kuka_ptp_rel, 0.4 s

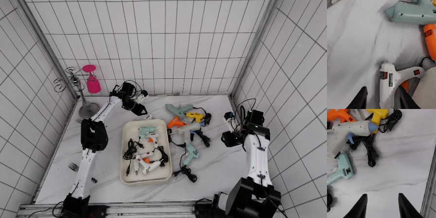R joints -24 74 64 -57 -18 -35, 286 -375 172, 47 13 -87, 26 -96 0, 47. L joints -17 150 141 -57 26 22, 547 61 69, 23 -53 -82, -73 -65 21, 47. Camera -134 -61 891, 65 0 -76, -1 -100 -1

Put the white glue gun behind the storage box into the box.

R: GRIP(47.6)
L: PTP_REL {A1 -0.01, A2 1.25, A3 0.41, A4 -0.06, A5 -0.07, A6 0.09}
L: GRIP(48.2)
